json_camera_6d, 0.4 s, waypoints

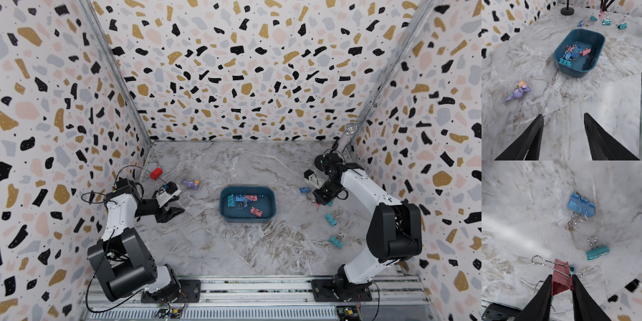R 339 167 900, -2 54 84, 82 -48 33, 24. L -238 169 811, 69 8 72, 50 67 -55, 59. Camera 891, 2 -64 -77
{"right": {"position": [0.339, 0.167, 0.900], "rotation": [-0.579, -0.689, 0.435, 0.815, -0.478, 0.327], "gripper": 0.024}, "left": {"position": [-0.238, 0.169, 0.811], "rotation": [0.528, -0.736, -0.423, 0.495, 0.672, -0.550], "gripper": 0.059}}

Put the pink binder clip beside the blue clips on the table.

{"right": {"position": [0.335, 0.190, 0.945], "rotation": [-0.616, -0.695, 0.370, 0.786, -0.518, 0.337], "gripper": 0.000}, "left": {"position": [-0.238, 0.170, 0.811], "rotation": [0.528, -0.736, -0.423, 0.495, 0.672, -0.551], "gripper": 0.060}}
